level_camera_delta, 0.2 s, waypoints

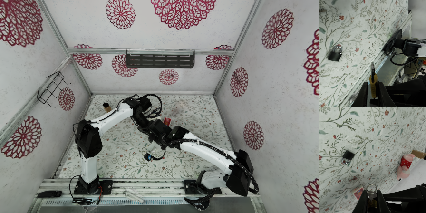R -32 691 336, -42 84 34, -75 -53 39, 13. L -29 692 367, 56 73 -39, 60 -69 -41, 15. Camera 878, 1 76 65, 100 -1 0

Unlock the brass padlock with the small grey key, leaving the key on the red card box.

R500501500499501500487 L500501500500500500485
